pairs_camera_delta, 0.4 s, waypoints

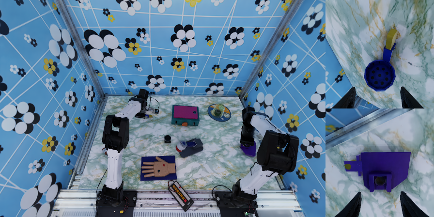R 511 199 885, 33 65 68, -38 75 -54, 58. L -149 21 1034, -11 20 97, -11 97 -21, 65. Camera 883, 0 -64 -77

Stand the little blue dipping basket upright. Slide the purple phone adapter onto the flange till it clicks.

R: position x=+4 y=+15 z=+19 rotation rx=-1.3 ry=+2.3 rz=-0.6 | L: position x=+0 y=+6 z=+24 rotation rx=+1.0 ry=+1.5 rz=-0.8 grip=+1
